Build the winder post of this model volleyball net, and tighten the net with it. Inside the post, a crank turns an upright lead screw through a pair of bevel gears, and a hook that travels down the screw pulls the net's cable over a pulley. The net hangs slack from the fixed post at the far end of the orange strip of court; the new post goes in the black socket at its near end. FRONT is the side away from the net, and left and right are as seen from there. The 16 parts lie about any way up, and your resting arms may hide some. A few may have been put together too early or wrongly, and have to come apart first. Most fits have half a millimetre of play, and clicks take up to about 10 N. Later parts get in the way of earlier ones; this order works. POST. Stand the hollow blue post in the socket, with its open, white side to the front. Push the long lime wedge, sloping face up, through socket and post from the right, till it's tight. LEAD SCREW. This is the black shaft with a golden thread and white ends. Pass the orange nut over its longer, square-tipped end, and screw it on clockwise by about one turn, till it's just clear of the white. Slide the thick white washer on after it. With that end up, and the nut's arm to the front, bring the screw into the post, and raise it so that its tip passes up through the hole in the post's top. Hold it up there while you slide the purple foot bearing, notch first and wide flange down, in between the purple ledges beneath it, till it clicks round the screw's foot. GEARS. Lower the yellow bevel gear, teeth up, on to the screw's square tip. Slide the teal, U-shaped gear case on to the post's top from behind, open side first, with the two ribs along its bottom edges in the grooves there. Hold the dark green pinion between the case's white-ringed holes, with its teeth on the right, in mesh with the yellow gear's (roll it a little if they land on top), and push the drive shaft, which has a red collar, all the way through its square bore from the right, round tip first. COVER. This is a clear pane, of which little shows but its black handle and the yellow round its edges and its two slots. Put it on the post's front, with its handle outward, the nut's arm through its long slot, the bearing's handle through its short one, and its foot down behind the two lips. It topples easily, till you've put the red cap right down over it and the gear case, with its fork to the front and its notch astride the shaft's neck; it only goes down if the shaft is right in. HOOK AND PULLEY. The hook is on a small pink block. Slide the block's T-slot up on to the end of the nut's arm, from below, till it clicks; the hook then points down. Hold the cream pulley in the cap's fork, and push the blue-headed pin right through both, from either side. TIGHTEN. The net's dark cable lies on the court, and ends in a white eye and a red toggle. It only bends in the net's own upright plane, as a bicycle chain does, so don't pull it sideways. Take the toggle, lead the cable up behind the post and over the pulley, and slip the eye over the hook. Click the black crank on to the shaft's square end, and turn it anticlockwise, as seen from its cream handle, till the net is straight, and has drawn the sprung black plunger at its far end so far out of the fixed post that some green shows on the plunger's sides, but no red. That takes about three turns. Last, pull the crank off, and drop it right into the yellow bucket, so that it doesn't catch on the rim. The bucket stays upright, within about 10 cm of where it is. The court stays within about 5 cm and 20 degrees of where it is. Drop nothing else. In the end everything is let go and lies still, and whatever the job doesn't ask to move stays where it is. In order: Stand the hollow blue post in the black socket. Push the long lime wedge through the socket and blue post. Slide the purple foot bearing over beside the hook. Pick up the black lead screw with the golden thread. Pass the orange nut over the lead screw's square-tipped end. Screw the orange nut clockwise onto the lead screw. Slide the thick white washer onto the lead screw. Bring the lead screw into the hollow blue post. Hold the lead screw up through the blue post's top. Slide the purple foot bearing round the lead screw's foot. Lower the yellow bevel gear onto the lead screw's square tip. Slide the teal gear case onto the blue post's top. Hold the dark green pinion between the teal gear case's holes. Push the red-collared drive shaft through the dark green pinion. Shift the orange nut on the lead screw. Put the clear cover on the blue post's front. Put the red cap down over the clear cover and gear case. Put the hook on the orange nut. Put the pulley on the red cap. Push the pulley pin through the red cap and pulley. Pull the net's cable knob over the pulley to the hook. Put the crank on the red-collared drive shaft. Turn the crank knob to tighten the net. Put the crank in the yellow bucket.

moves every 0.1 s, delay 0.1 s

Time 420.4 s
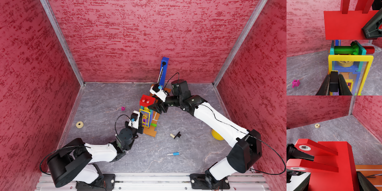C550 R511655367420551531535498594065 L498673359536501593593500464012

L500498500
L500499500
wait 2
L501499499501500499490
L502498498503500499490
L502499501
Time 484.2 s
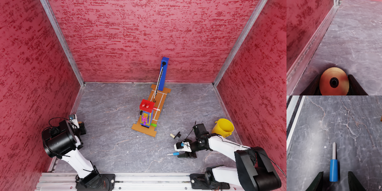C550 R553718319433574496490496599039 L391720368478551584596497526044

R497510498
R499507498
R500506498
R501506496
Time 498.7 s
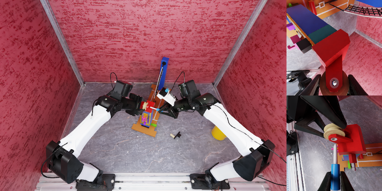C550 R522655353428566519538515592013 L503654362569562538524431569044

hold
R497500500
R494499500
R493499501
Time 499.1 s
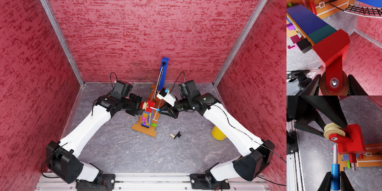C550 R522655353428567519537514592013 L503654362569562538524431569044

R494499501
R496498501
R498498501
R498497501
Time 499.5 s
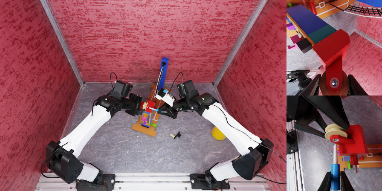C550 R521655353428567518536513592013 L503654362569562538524432569044

R498497501
R498497501
R498497501
R498498502
R499499502
R499499502
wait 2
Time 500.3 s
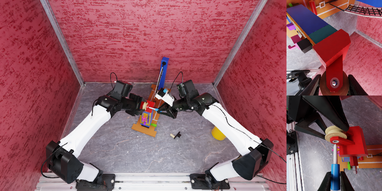C550 R521655353428567519536513592013 L503654362569562538524432569044

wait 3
R498500500
R496500501
R495500502
R494500502
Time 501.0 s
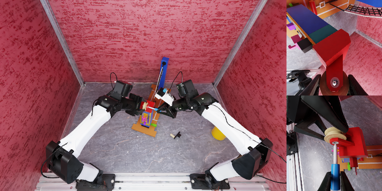C550 R520655353428566519536513592013 L503654362569562538524432569044

R495500502
R495500502
R497500502
R498501501
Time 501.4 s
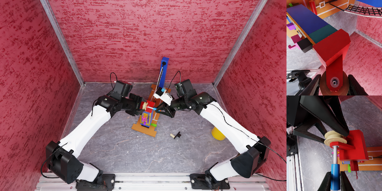C550 R518654354427566519536513592013 L503654362569562538524432569044

hold
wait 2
R497501501
R495501502
R493500503
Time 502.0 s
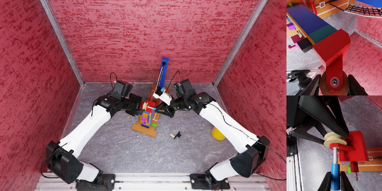C550 R517654354428566519536513592013 L503654362569562538524432569044

R492500503
R492500503
R492501503
R492501503501501500490
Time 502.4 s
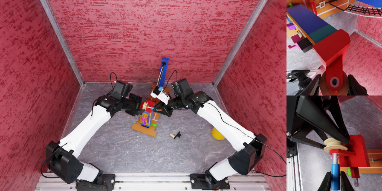C550 R514654356428566519536513592013 L503654362569562538524432569044

R492500503
R492500503
R492500503
R493500503
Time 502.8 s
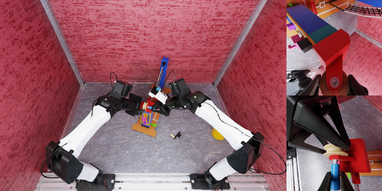C550 R512655356428566520537512592013 L503654362569562538524432569044

R493500503
R496500502
R498500501
R498500501
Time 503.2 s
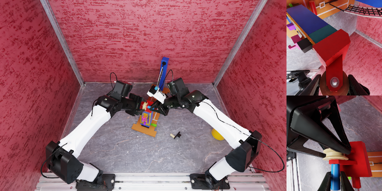C550 R511654357428566520537512592013 L503654362569562538524432569044

R498500501
R498500501
R498500501
R498500501
R498501501
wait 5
R500500501501500500514 L500501500500500500514
R502500502500501500512 L500500500500500500510
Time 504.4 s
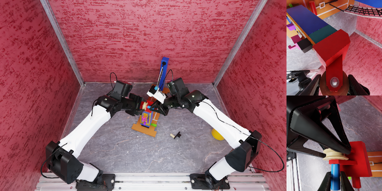C550 R511654357428567520537512592014 L503654362568562538524431569044

R502500502500501500510 L500501500500500500509
R506501500
R512496497 L495496497
R518492494 L489491493
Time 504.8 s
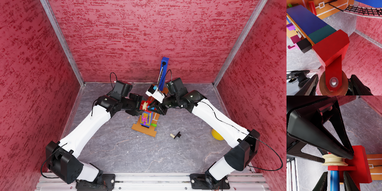C550 R509654358427565521536511592024 L503654362569562538524431569054

R525485492 L481484488
R531479488 L474477484
R529481488 L481481485
R523486485 L490490488498503500500
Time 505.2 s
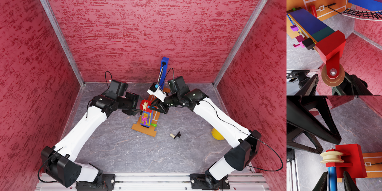C550 R511652359428566522538512592024 L498649361568561541522430568054

R518490485 L497500491496503500500
R515493486 L499504494496502501500
R514492487 L499503496497502500500
R514492487 L499502497497501500500
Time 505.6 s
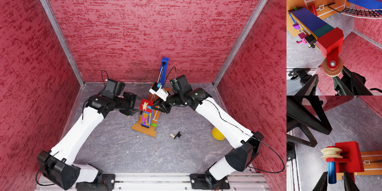C550 R514651358428566521538512592024 L497648358569561539523430568054

R512492489 L499501498
R508495491
R504500495
R501503498 L500503501
